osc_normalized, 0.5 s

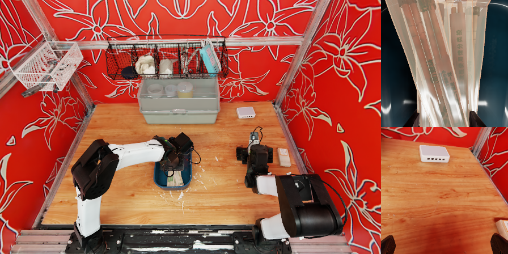R 364 -337 86, 88 -25 -41, -17 -96 22, 97. L 306 32 17, 26 1 -97, 4 -100 0, 48. Camera -119 -67 805, 65 2 -76, 1 -100 -2

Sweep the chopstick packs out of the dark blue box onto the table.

[0.000, 0.000, 0.000, 0.000, 0.000, 0.000, -0.99, 0.003, -0.006, 0.153, 0.002, 0.001, 0.001, 0.91]
